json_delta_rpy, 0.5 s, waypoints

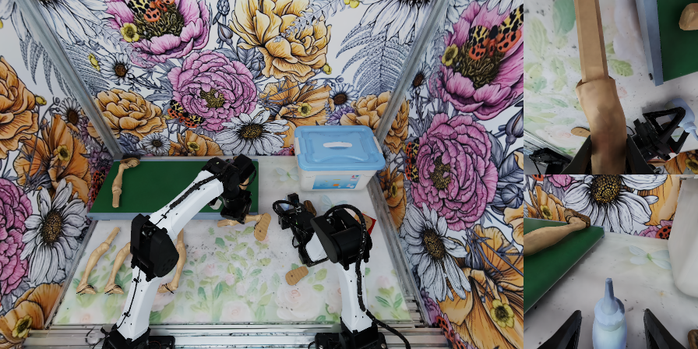R 466 -147 48, 93 30 -19, 31 -95 0, 57. L 352 8 141, -3 -22 -97, 93 -36 6, 29. Camera -104 -49 901, 65 -1 -76, -1 -100 0

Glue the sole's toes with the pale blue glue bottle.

{"right": {"position": {"x": -1.2, "y": 0.9, "z": -7.2}, "rotation": {"roll": -0.6, "pitch": 1.8, "yaw": 0.5}, "grip": 0.62}, "left": {"grip": 0.00}}
